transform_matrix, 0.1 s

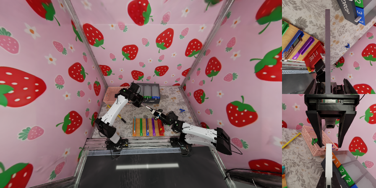R 215 -11 267, 66 75 -2, 66 -56 50, 9. L 268 58 283, 12 -58 -81, 66 -56 50, 42. Camera -119 87 893, 63 -2 -77, -3 -100 0
right matrix: -0.365 0.661 0.656 0.215 0.340 -0.561 0.755 -0.011 0.866 0.499 -0.020 0.267; gripper: 0.009
left matrix: 0.743 0.659 0.116 0.268 0.590 -0.564 -0.578 0.058 -0.315 0.498 -0.808 0.283; gripper: 0.042

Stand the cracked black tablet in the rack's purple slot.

right matrix: -0.364 0.654 0.663 0.215 0.335 -0.572 0.748 -0.012 0.869 0.495 -0.010 0.270; gripper: 0.000
left matrix: 0.736 0.660 0.149 0.273 0.603 -0.540 -0.587 0.051 -0.307 0.522 -0.796 0.265
